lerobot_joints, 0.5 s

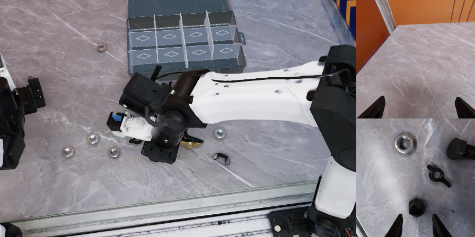R joints 57 103 66 -38 -3 -12, 196 12 37, 10 25 -96, 93 -36 0, 40. L joints -3 91 22 46 -17 0, 385 332 78, 89 25 -37, 22 -97 -13, 95. Camera -101 6 706, 48 -7 -87, -14 -99 0
{"right_j1.pos": 57.0, "right_j2.pos": 102.9, "right_j3.pos": 66.3, "right_j4.pos": -37.8, "right_j5.pos": -3.4, "right_j6.pos": -12.0, "right_grip.pos": 42, "left_j1.pos": -3.1, "left_j2.pos": 90.9, "left_j3.pos": 22.3, "left_j4.pos": 46.1, "left_j5.pos": -17.4, "left_j6.pos": 0.5, "left_grip.pos": 100}

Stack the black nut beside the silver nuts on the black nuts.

{"right_j1.pos": 57.3, "right_j2.pos": 104.6, "right_j3.pos": 64.2, "right_j4.pos": -33.5, "right_j5.pos": -3.3, "right_j6.pos": -12.7, "right_grip.pos": 43, "left_j1.pos": -3.1, "left_j2.pos": 90.9, "left_j3.pos": 22.3, "left_j4.pos": 46.1, "left_j5.pos": -17.4, "left_j6.pos": 0.5, "left_grip.pos": 100}
